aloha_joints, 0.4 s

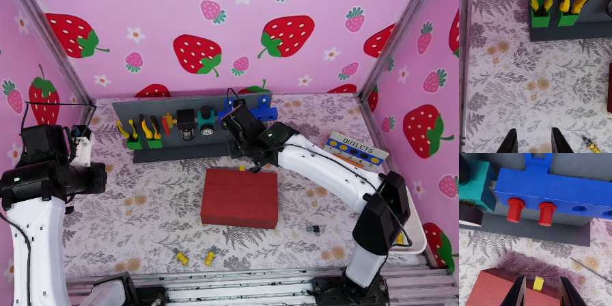R joints 45 105 94 -45 23 25, 387 -25 206, 66 9 -75, 18 -98 4, 34. L joints 14 64 76 -72 7 12, 252 344 263, 49 0 -87, -1 -100 -1, 30. Camera -90 42 874, 55 -4 -84, -5 -100 1
[0.237, 1.116, 1.335, -1.254, 0.120, 0.214, 0.32, 0.777, 1.830, 1.648, -0.790, 0.407, 0.433, 0.36]

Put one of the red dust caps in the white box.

[0.237, 1.116, 1.335, -1.254, 0.120, 0.214, 0.32, 0.819, 2.058, 2.003, -0.892, 0.525, 0.577, 0.37]
